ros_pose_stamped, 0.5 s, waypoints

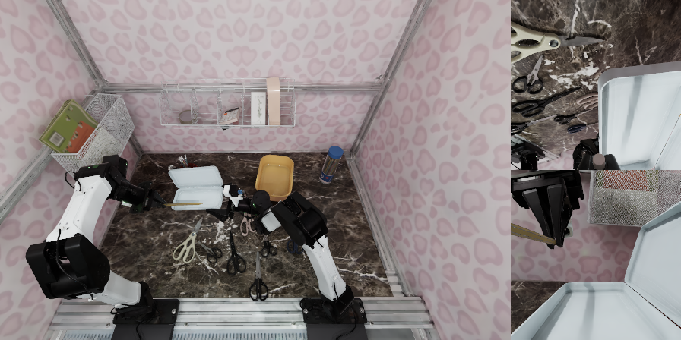R 337 107 175, 11 98 17, 99 -12 7, 86. L 295 272 210, 18 -53 -83, 96 -7 26, 6. Camera -113 -59 885, 64 1 -77, 0 -100 -1
right_pose: {position: {x: 0.3365, y: 0.1074, z: 0.1747}, orientation: {x: -0.462, y: -0.447, z: -0.589, w: 0.489}}
right_gripper: {position: 0.0861}
left_pose: {position: {x: 0.2952, y: 0.2719, z: 0.2100}, orientation: {x: 0.724, y: 0.624, z: -0.110, w: 0.271}}
left_gripper: {position: 0.0055}

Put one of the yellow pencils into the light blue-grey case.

right_gripper: {position: 0.0721}
left_pose: {position: {x: 0.3107, y: 0.2560, z: 0.2020}, orientation: {x: 0.719, y: 0.622, z: -0.137, w: 0.279}}
left_gripper: {position: 0.0000}
